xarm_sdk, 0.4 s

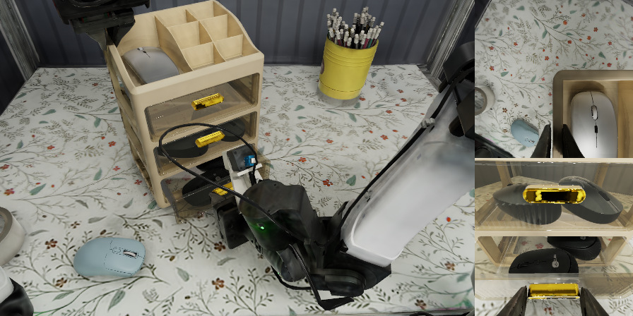R 224 24 63, 84 43 -32, 46 -89 1, 50. L 318 191 286, 38 21 -90, 49 -87 1, 9. Camera -133 30 497, 71 -3 -70, -4 -100 1
right.set_servo_cartesian([223.5, 24.4, 63.3, 178.6, -71.3, 28.6])
right.set_gripper_position(484)
left.set_servo_cartesian([318.0, 190.8, 285.7, 179.6, -25.6, 29.5])
left.set_gripper_position(84)

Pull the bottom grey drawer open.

right.set_servo_cartesian([182.9, -6.1, 62.5, 178.7, -71.3, 26.8])
right.set_gripper_position(437)
left.set_servo_cartesian([318.4, 190.6, 286.0, 179.6, -25.7, 29.2])
left.set_gripper_position(34)
